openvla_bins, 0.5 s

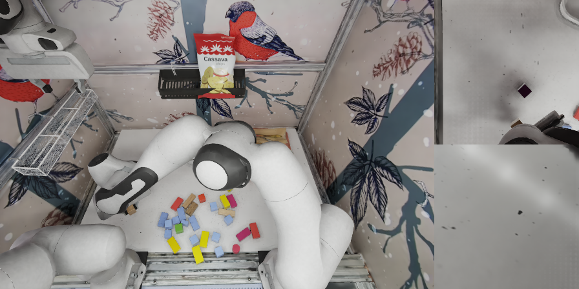R -359 270 816, 11 78 61, -80 43 -41, 29. L -413 -151 527, 0 67 74, 100 0 -1, 78. Camera 881, 0 -65 -76

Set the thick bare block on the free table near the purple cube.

90 131 141 128 118 116 75 128 128 128 128 128 128 255
